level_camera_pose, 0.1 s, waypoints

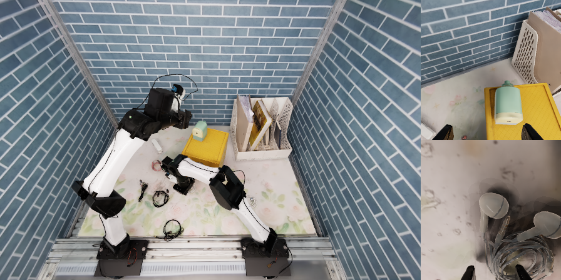R -106 865 374, 7 100 -4, 53 0 85, 35. L -104 476 531, 32 53 79, 93 0 -38, 59. Camera 891, 1 77 64, 100 -2 0
R473716344507600496553500585035 L474619383532553579593500462059

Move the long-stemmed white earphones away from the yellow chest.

R474721343510599493551501586000 L474619383532554578592500462058
